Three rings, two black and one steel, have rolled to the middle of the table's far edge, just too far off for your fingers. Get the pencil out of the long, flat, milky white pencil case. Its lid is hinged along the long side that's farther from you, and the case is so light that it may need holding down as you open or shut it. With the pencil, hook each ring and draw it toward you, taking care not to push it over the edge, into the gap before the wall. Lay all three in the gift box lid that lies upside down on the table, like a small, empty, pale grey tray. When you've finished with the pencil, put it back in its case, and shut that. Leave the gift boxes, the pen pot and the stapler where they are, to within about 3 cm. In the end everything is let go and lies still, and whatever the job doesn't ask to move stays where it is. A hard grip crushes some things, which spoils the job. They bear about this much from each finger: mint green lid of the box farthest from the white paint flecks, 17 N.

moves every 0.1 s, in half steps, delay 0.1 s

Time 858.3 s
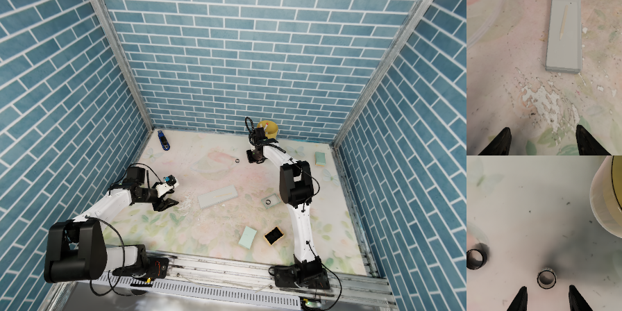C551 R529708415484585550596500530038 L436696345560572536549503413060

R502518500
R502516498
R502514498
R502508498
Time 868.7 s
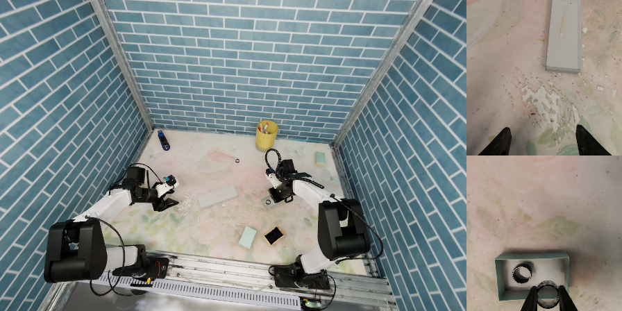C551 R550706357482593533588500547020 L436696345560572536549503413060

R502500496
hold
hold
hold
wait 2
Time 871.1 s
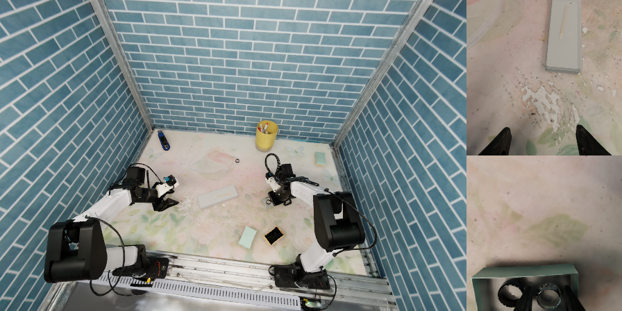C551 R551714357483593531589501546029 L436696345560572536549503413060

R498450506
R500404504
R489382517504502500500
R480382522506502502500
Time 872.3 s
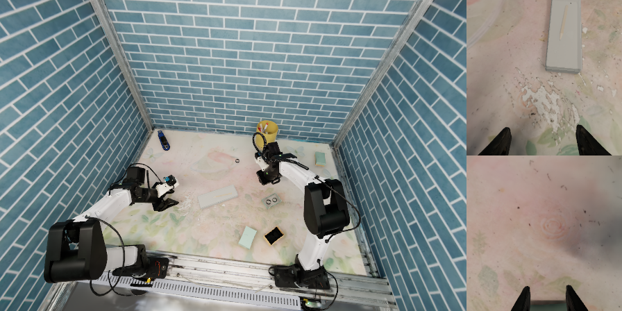C551 R536699377480591536589501546033 L436696345560572536549503413060

R450500570506506502500
R448502570506506502505
R448500570506506502505
R449500566506506502500
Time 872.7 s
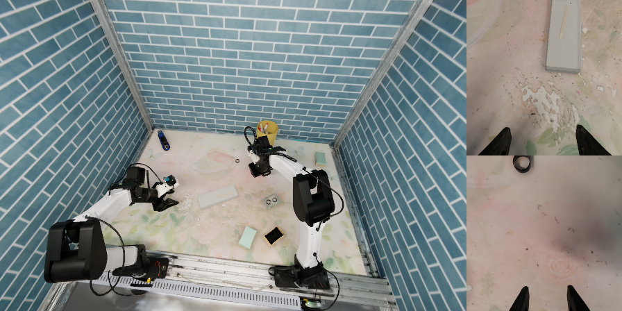C551 R529700387480590539589501545035 L436696345560572536549503413060

R449502564504506502500
R451506562502506500500
R453508560502506500500
R453510558
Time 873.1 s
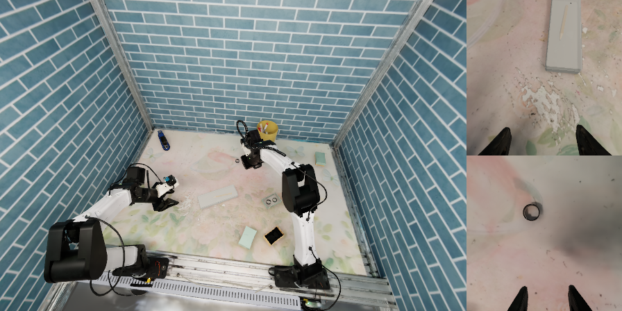C551 R519701401478587544590500544037 L436696345560572536549503413060

R456512550500506498500
R460510545
R470512529498504496500
R481520516496504496505
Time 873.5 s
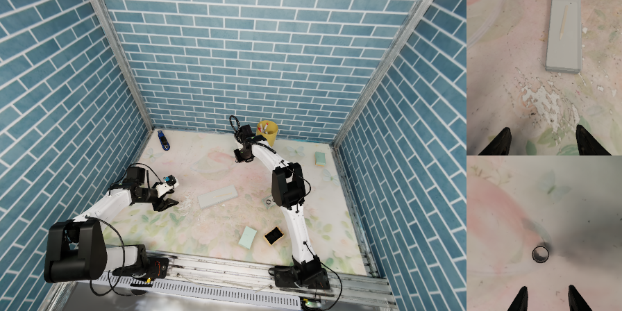C551 R511702412478585547590500543037 L436696345560572536549503413060

R492528503496504496505
R496532500496504498500
R494530502
R492530505
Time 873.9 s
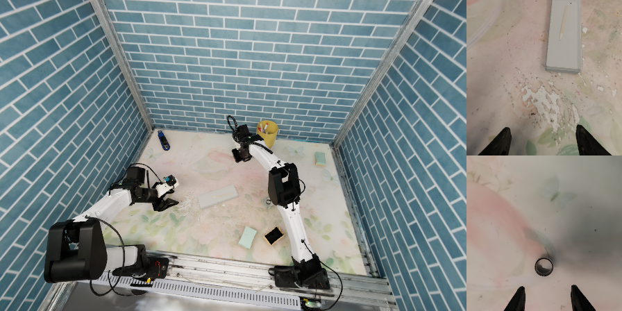C551 R509704413478586546591500542042 L436696345560572536549503413060

R491528507502502498500
R489524509
R489520509
R491520507
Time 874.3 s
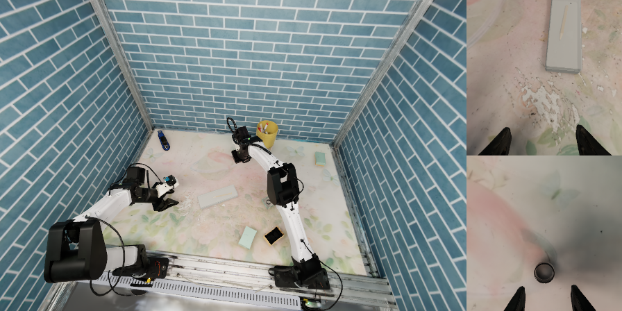C551 R509708414479586546591500542042 L436696345560572536549503413060

R494520504
R496516502
R496512502
R496508502
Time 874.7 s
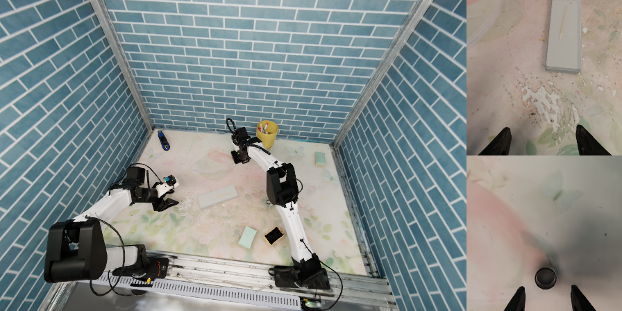C551 R508709415479586546591500542042 L436696345560572536549503413060

R496508502
R496508500
R496504500
hold
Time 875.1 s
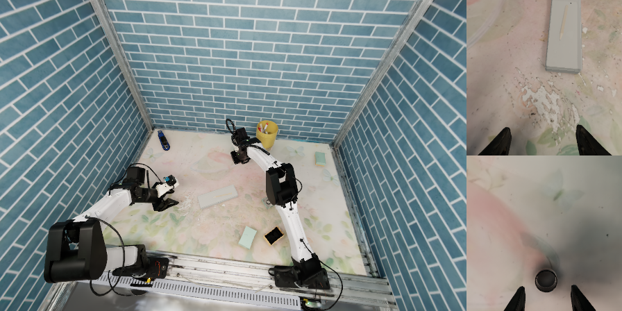C551 R508710415479586547591499542042 L436696345560572536549503413060

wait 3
R500506502
R498512504
R498518504
R498516504
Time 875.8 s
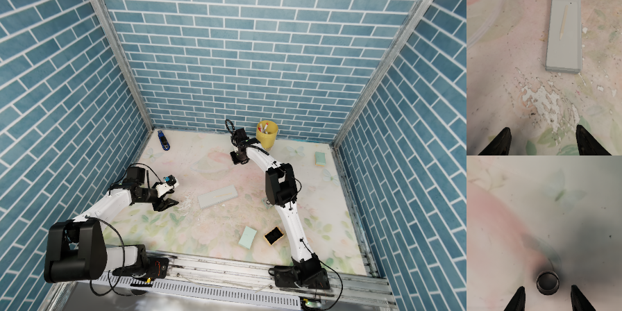C551 R507711415480586547591499541042 L436696345560572536549503413060

R500514504500502502494
R500512502502502502494
R500512502
R502512498
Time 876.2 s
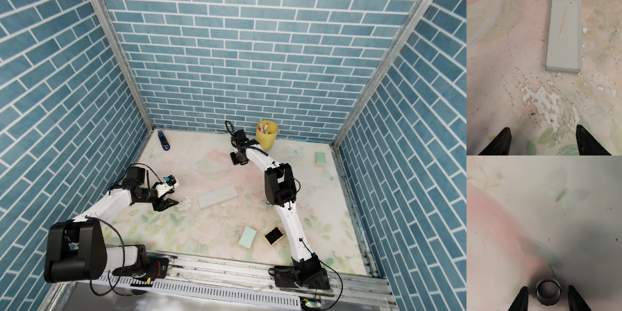C551 R507713416480586547591499541037 L436696345560572536549503413060

R502506498
R502506496
R504506494
R504504494
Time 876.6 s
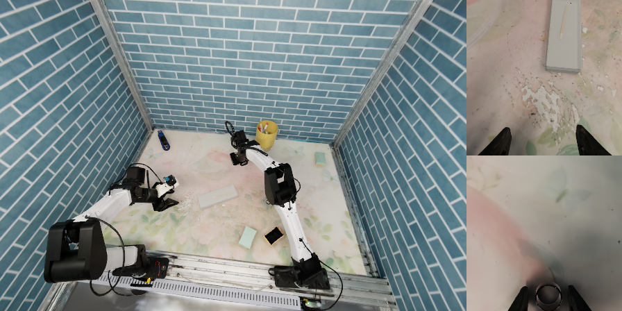C551 R507714416479585548591499540037 L436696345560572536549503413060

R504506494
R503506492
R503506492
R504506494
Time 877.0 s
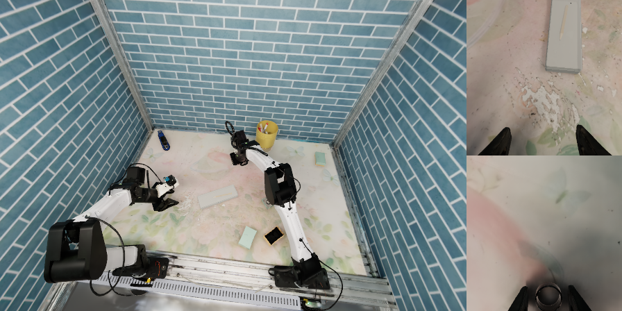C551 R507714416479585549591499540036 L436696345560572536549503413060

R504504494
R504504494
R504504494
R504504494
R503506492
R505506490
R505506490
R505506492
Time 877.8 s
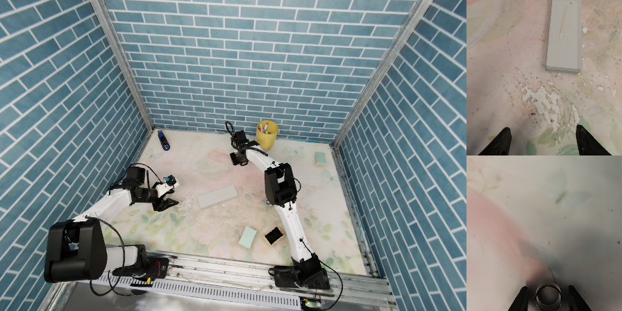C551 R507714416479585549591499540036 L436696345560572536549503413060

R505506490
R505506490
R505506490
R503506492
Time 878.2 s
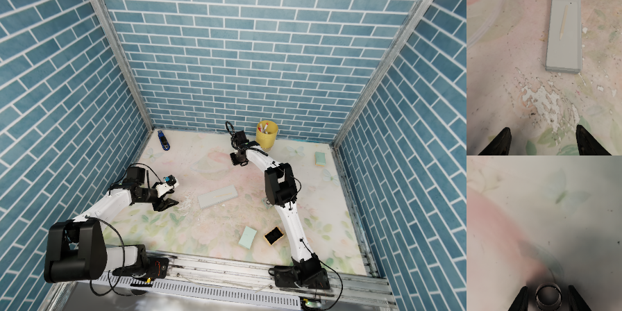C551 R507714416479584549591499540036 L436696345560572536549503413060

R504504494
R504504494
R504504494
R504504494
R504504494
R504504494
R504504494
R504504494
R502504496
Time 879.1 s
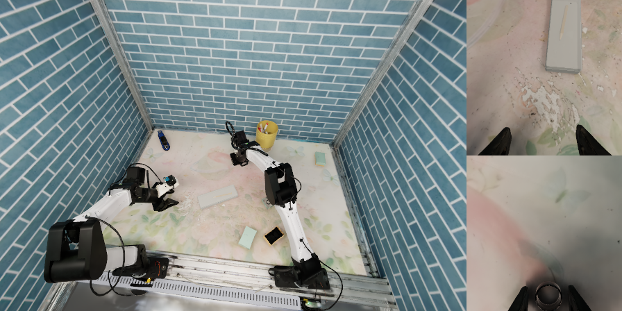C551 R507714416479584549592499540036 L436696345560572536549503413060

R502504496
R502504498
hold
hold
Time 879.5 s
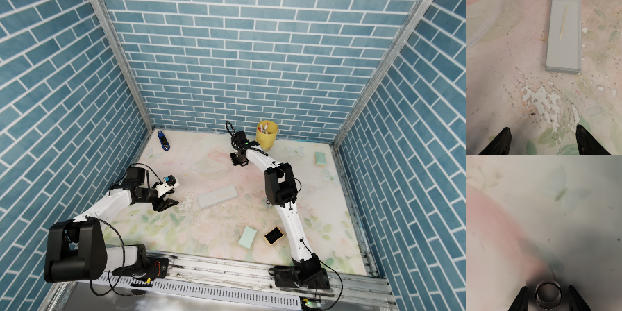C551 R507714416479585549592499540036 L436696345560572536549503413060

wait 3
R500506500
R500504500500498500492
R498504500500498500492
R500504502
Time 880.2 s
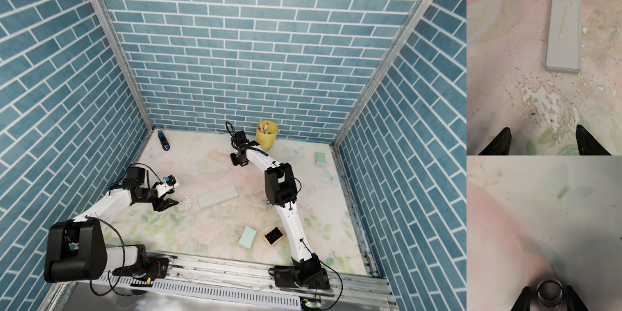C551 R507714415479585548591500541031 L436696345560572536549503413060

R500504504
R502504504
R502504504
R502504504500500498471
R500504502500500498471
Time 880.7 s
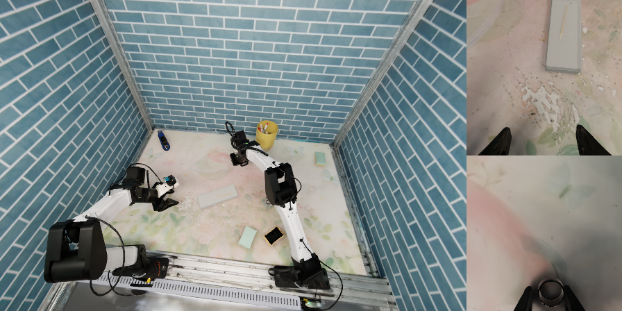C551 R507714415478585547591500541025 L436696345560572536549503413060

R500504504502502500480
R499504508502502500480
R499504508502502502480
R499502508
R499502508
R496490506
R496476504
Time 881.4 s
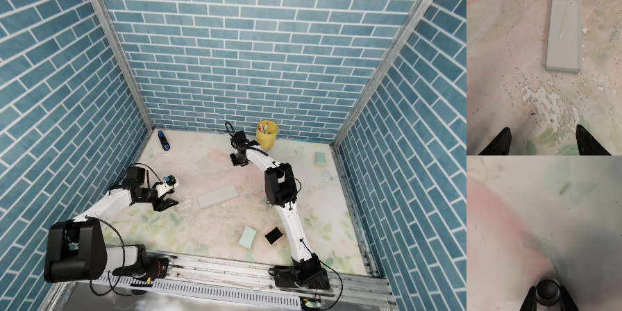C551 R507714414479586547591500541022 L436696345560572536549503413060

R496458504
R498440504
R496422506
R493406513508500505490
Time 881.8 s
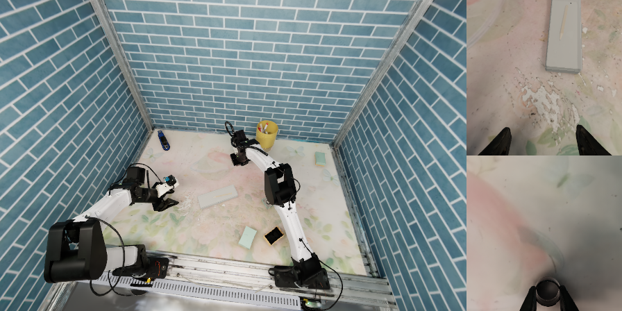C551 R508714413482589543591499541022 L436696345560572536549503413060

R486388521515500509490
R484376527519500511490
R486394525519500511490
R488418523517500511490
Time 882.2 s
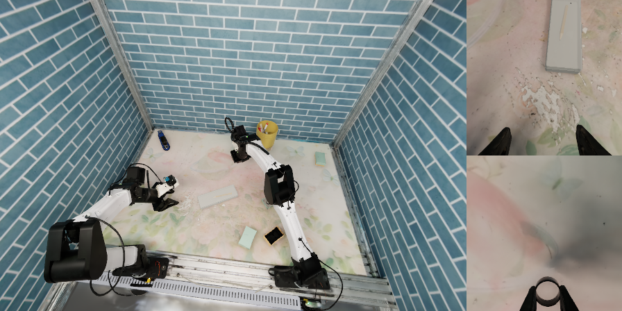C551 R509707413483590541591498541022 L436696345560572536549503413060

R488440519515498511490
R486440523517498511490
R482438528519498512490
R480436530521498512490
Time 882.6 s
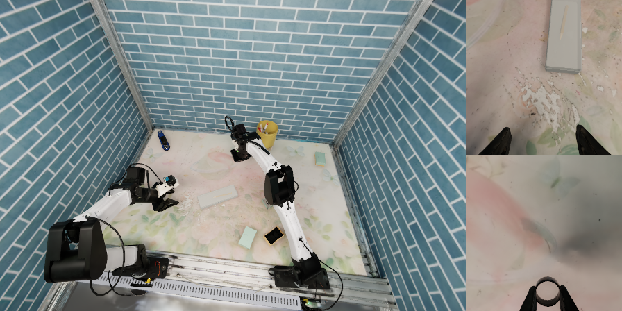C551 R509706412484591539591498541022 L436696345560572536549503413060

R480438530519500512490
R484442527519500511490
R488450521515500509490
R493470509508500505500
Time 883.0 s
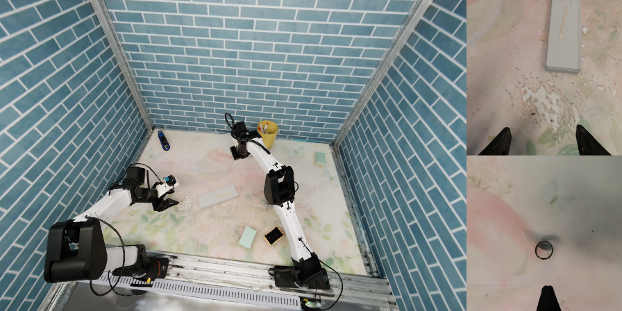C551 R508702414482588544591498541000 L436696345560572536549503413060

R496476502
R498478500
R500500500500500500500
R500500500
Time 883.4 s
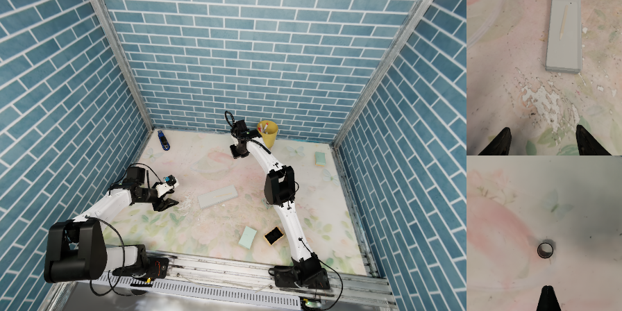C551 R507699416480586547591499541000 L436696345560572536549503413060

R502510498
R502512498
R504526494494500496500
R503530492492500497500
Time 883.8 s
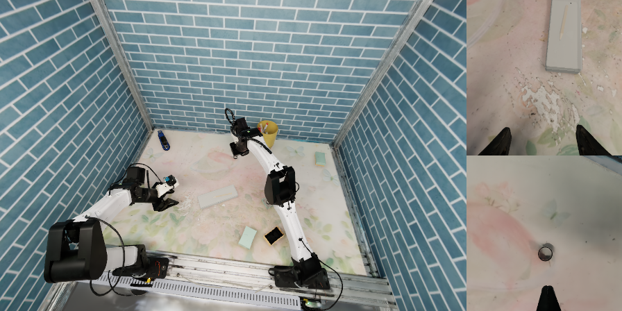C551 R507695417479584550591499541000 L436696345560572536549503413060

R503532490492500497500
R503532492492500497500
R496542506506498504514
R490550523523496510510
R481550540533494513509
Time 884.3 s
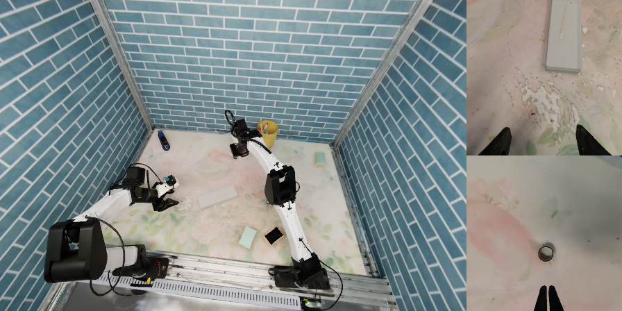C551 R507697417479585549591499541003 L436696345560572536549503413060

R467506569548494520500
R464462579548496520500
R470456571541496517500
R476468556533498513500
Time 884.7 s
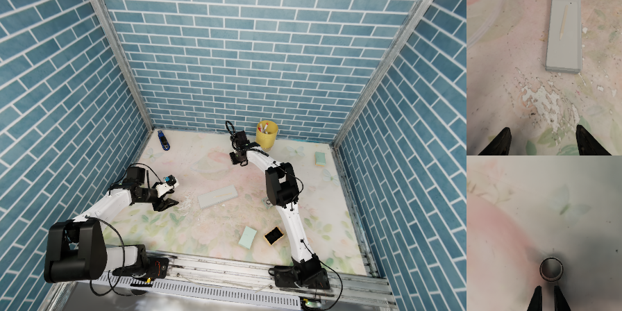C551 R505711418474579555591500543012 L436696345560572536549503413060

R481486542525498508500
R486504531519498507500
R492506523512498503500
R495520514508498501500
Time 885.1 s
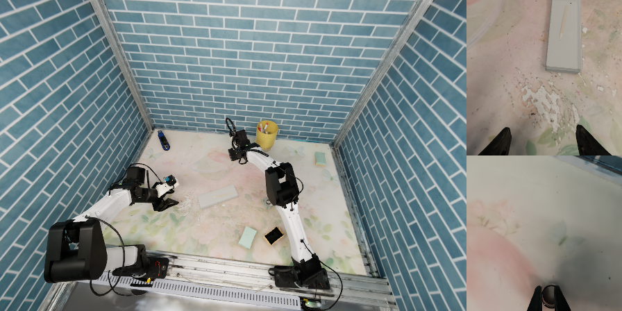C551 R503707424471572563590499543012 L436696345560572536549503413060

R497528508
R498538506
R498542504
R498542504
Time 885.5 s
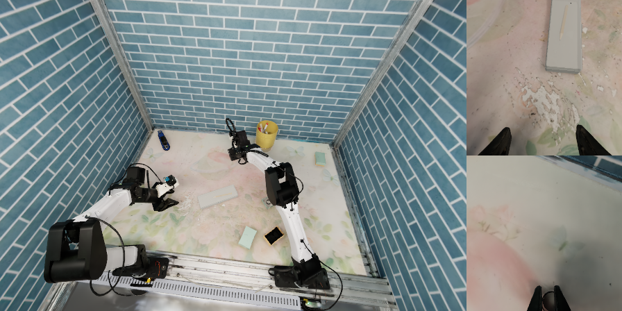C551 R502707425470569566590499543012 L436696345560572536549503413060

R498540504
R498540502
R500540502
R500538500
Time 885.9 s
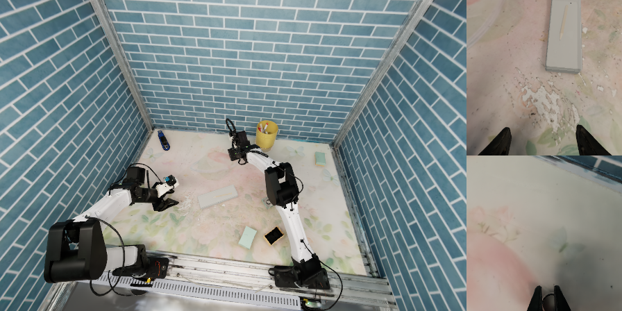C551 R502708425469568566590499543012 L436696345560572536549503413060

R500538500
R500538500
R500534500
R500524500
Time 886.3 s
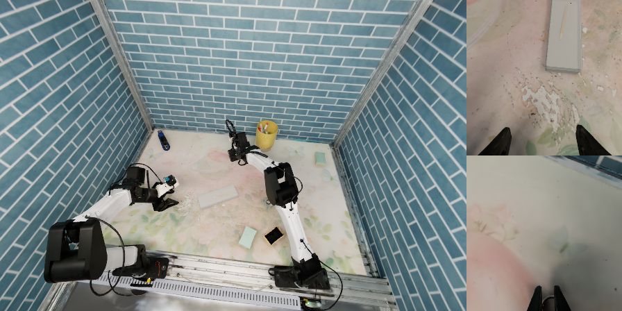C551 R502711425470569566590499543012 L436696345560572536549503413060

R500508500
R502504498
R502504498
R502504496
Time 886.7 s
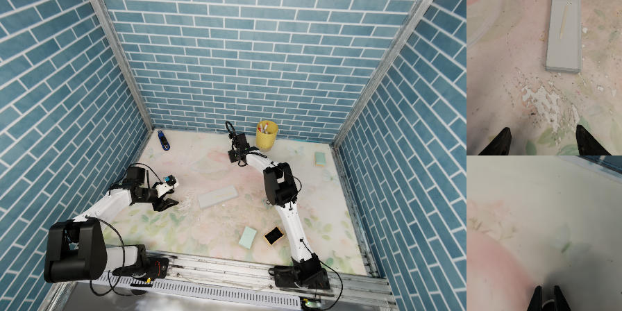C551 R502712426469568566590498544012 L436696345560572536549503413060

R502504496
R502504496
R502504496
R502504496
R502502496
R502502496
R502504496
R502496496498500500512
R502488498498500500512
R502480498498500500523
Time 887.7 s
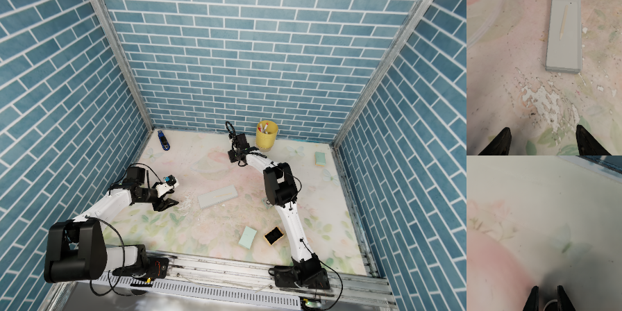C551 R502712426469568566590498544017 L436696345560572536549503413060

R502468500500500500517
R504464496508502503509
R506456496517502509500
R506456496517502509500
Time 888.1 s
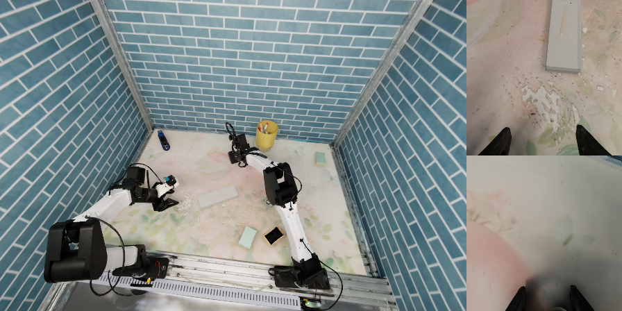C551 R502714424469570565590499544040 L436696345560572536549503413060

R506454498519502509500
R506452502521502510500
R506450500521502510500
R504456506521502510500
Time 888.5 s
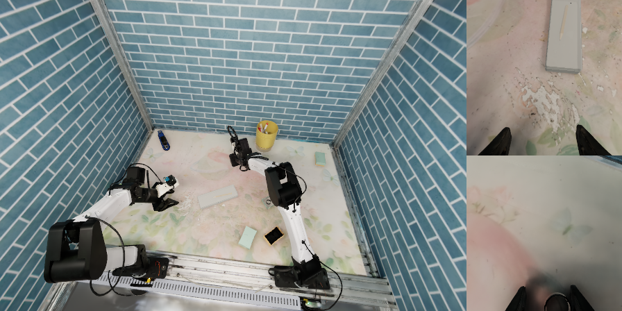C551 R503714421468566568590498544040 L436696345560572536549503413060

R501462512523502510500
R501466516521502510500
R501466516517502509500
R501466516512502505500
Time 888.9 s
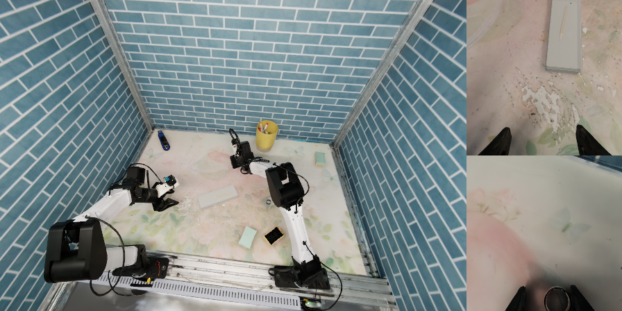C551 R504713420465560572590499544040 L436696345560572536549503413060

R501466514510502505500
R501466512510502503500
R501466512510502503500
R501466512508502503500
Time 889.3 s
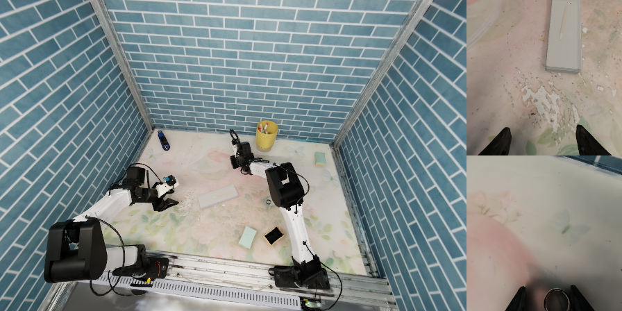C551 R504713420465558573590499544040 L436696345560572536549503413060

R501466512508502503500
R501468512508502503500
R501468510506502504500
R499468510506502504500
R497470508506500504500
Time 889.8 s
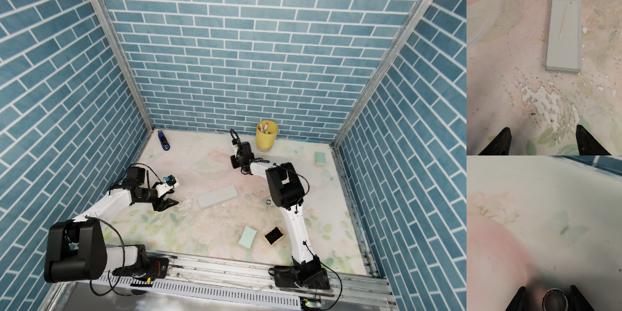C551 R504713420465558573590499544040 L436696345560572536549503413060

R497476508506500504500
R496484506
R498492504
hold
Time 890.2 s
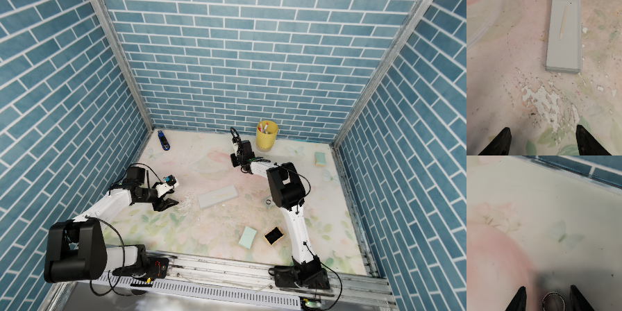C551 R504710421464556575590498544040 L436696345560572536549503413060

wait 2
R504502498
R509504493
R513506489
R517508485
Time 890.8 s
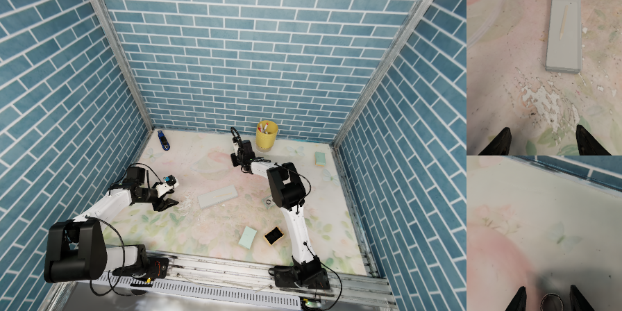C551 R505709421465555576590498543040 L436696345560572536549503413060

R511512489
R503518492
R498522494
R498524494
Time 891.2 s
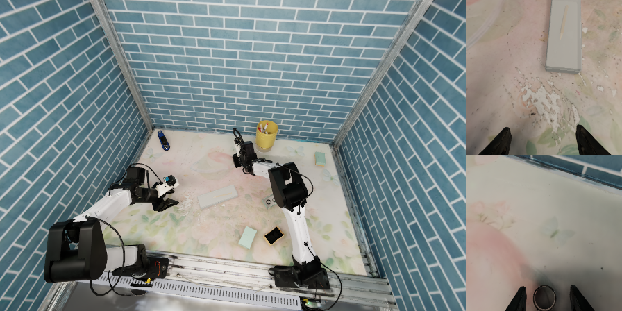C551 R507709420465554576591498542040 L436696345560572536549503413060

R498528494
R497534492
R499540490494498498500
R499542488494498496500
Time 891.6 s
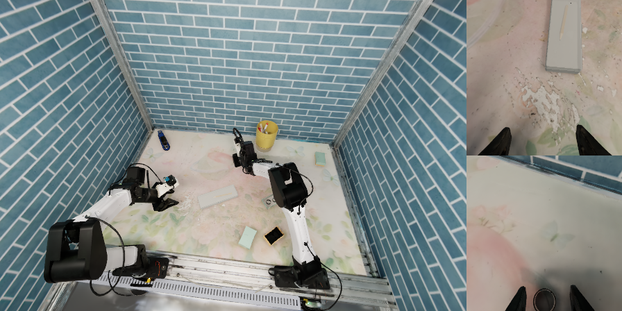C551 R506709421465553577591498542040 L436696345560572536549503413060

R499542488492498497500
R499542488492498497500
R499542488492498497500
R499542488492498497500
R499542488492498497500
R499538490494498496500
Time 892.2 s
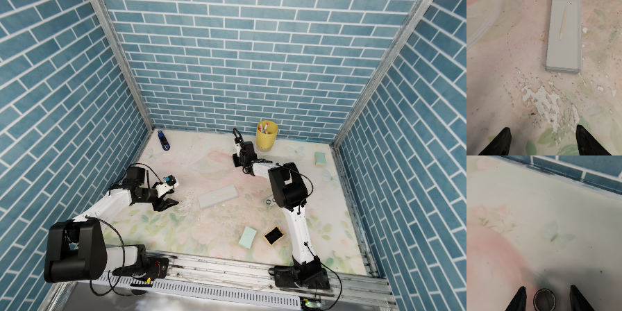C551 R506709421465553577590498543040 L436696345560572536549503413060

R499534492494498496500
R500524494
R498508498
hold
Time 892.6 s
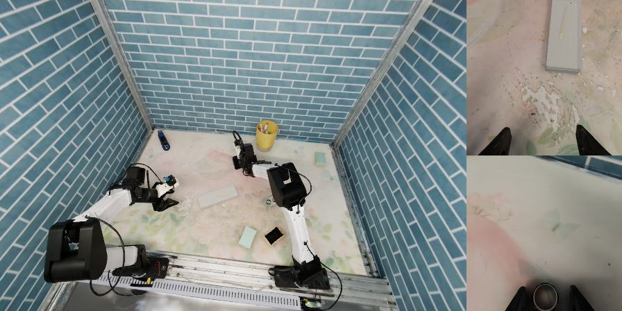C551 R507713420465555576590499543040 L436696345560572536549503413060

hold
R498504498
R496506498
R498508498500500500495
R500508500500500500495
R502508500500502500494
R502508498498502498494
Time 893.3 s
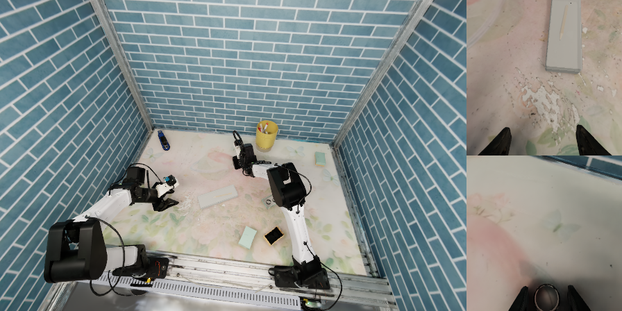C551 R506713420464554576590499543035 L436696345560572536549503413060

R502508498498502498494
R504508498498502498495
R504508498
R504508498
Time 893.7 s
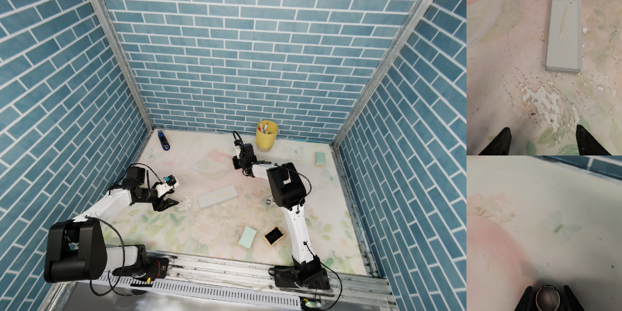C551 R506713420464554576590499544028 L436696345560572536549503413060

R504508498
R504508498
R504508498
R504508498498502498495
R504508498498502498495
R504508498498500498494
R504508498498500498494
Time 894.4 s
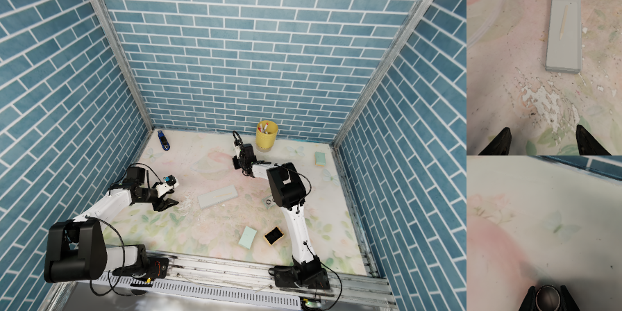C551 R506713420464554576590499543023 L436696345560572536549503413060

R504508498498500498495
R504508498498500498495
R504508498498500498507
R502508498
